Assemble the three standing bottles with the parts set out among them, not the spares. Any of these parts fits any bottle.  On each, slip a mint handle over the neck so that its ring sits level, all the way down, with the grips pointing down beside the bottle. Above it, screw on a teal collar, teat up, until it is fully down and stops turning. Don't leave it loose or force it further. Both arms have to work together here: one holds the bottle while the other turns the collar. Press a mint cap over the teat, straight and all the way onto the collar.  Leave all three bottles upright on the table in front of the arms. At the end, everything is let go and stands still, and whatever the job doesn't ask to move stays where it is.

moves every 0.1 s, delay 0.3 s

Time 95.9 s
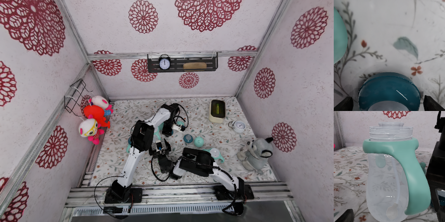C550 R479710363475500597597495525093 L499723388500600501476501403076

L497510498498500501489
L497505498498500501489
L497499498498500501489
L498483498498498501490
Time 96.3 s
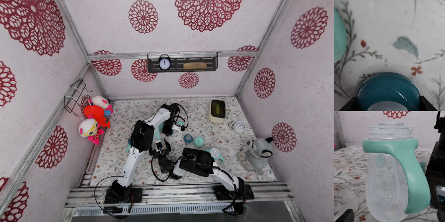C550 R479710363475500597597495525093 L499723388500600501475501403068

L498467498498497501490
R496502507500500501500 L503458497500488500490
R493505515499500503500 L508453495503479498490
R488508526499499503500 L513454490504462496490
R486513537 L517452486505450495490
R489519533 L519442486507438493490
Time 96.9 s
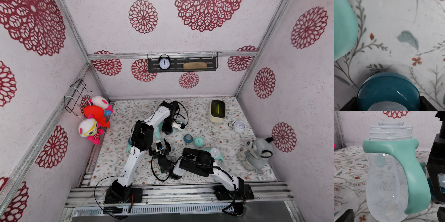C550 R478709364474499597597498526093 L499717389499600499487499401068

R492520524499499497500 L521433484509432492490
R493516510499498497500 L517428484510428492490
R494513505 L513428484509425491490
R495511502 L506433484508424491490
